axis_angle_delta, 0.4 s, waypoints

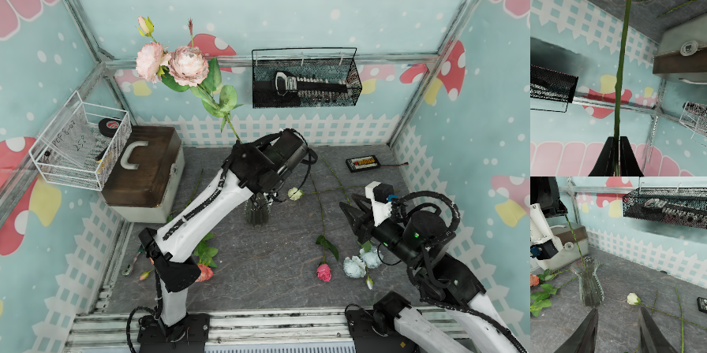R 215 -171 342, 83 54 -18, 54 -84 0, 37. L 348 85 383, 83 31 -46, -45 87 -22, 4. Camera -126 52 889, 61 -2 -79, -2 -100 1

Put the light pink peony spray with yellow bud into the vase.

right gripper: 3.6
left position: 2.4 -2.5 -10.1; rotation: 0.55 0.84 0.02 14.5; gripper: 0.0
